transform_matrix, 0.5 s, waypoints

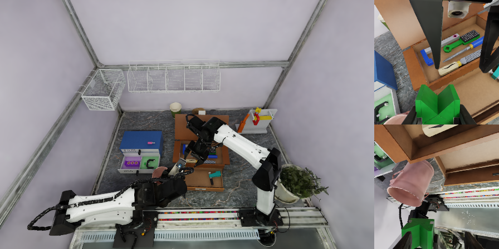R 213 38 200, -27 44 -85, -50 -82 -27, 55. L 171 95 198, 80 -30 -52, -45 -87 -21, 40. Camera -115 52 888, 63 0 -77, -1 -100 -1
right matrix: 0.825 -0.497 -0.270 0.213 -0.351 -0.824 0.445 0.038 -0.444 -0.272 -0.854 0.200; gripper: 0.055
left matrix: 0.384 -0.454 0.804 0.171 -0.405 -0.865 -0.296 0.095 0.830 -0.211 -0.516 0.198; gripper: 0.040

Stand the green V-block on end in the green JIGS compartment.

right matrix: 0.824 -0.498 -0.269 0.213 -0.352 -0.823 0.446 0.038 -0.444 -0.273 -0.853 0.201; gripper: 0.054
left matrix: 0.694 -0.178 0.698 0.171 -0.126 -0.984 -0.126 0.155 0.709 0.000 -0.705 0.227; gripper: 0.000
